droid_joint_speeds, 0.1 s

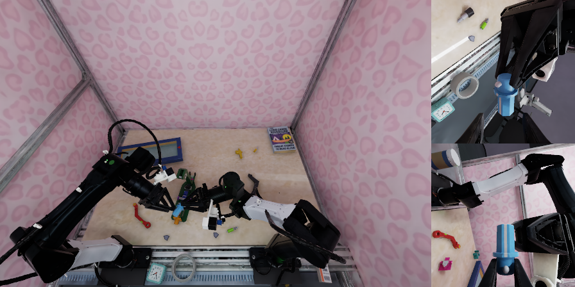R joints 46 79 33 49 -62 -79, 131 40 253, -30 95 2, 15 3 99, 19. L joints -30 73 77 -88 51 -11, 111 90 274, -35 -70 -62, -19 -60 78, 44. Camera -114 -80 884, 64 1 -77, 0 -100 -2

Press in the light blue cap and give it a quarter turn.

[-0.01, 0.01, -0.02, 0.09, 0.01, 0.06, 1.00, 0.00, 0.00, 0.00, 0.00, 0.00, 0.00, 0.53]
